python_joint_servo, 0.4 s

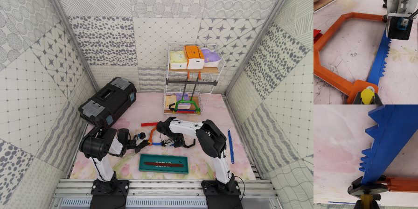R joints 48 123 86 -75 23 -44, 252 -118 41, 5 -51 -86, 99 10 -1, 13. L joints -12 104 18 44 52 37, 255 113 29, 28 -87 -40, -95 -31 0, 13. Camera -119 62 894, 63 -1 -78, 0 -100 1
right.servo_j([0.841, 2.143, 1.502, -1.309, 0.395, -0.766])
right.gripper.move(0.013)
left.servo_j([-0.210, 1.814, 0.310, 0.766, 0.904, 0.637])
left.gripper.move(0.013)

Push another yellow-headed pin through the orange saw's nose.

right.servo_j([0.835, 2.143, 1.479, -1.268, 0.391, -0.773])
right.gripper.move(0.000)
left.gripper.move(0.000)
